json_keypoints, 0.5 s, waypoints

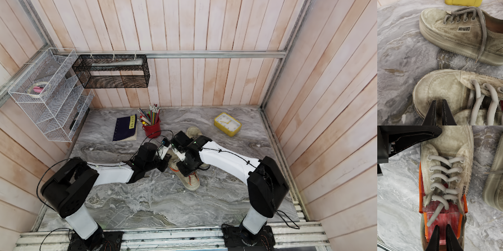R 253 -66 105, 17 14 -97, 60 -80 -1, 10. L 348 25 60, 60 -54 -59, -67 -75 1, 9. Camera -134 -55 869, 64 -3 -76, -3 -100 0
{"right": {"points": [231.9, -82.6, 222.0, 243.9, -54.1, 105.1, 261.7, -78.1, 104.9]}, "left": {"points": [276.4, 90.4, 131.3, 338.3, 14.4, 60.5, 357.9, 36.4, 60.2]}}

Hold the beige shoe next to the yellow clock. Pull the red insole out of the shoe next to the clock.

{"right": {"points": [181.5, -118.9, 277.8, 201.3, -93.9, 161.7, 213.1, -110.1, 161.9]}, "left": {"points": [272.3, 99.7, 114.3, 329.4, 28.4, 35.1, 348.7, 50.3, 34.7]}}
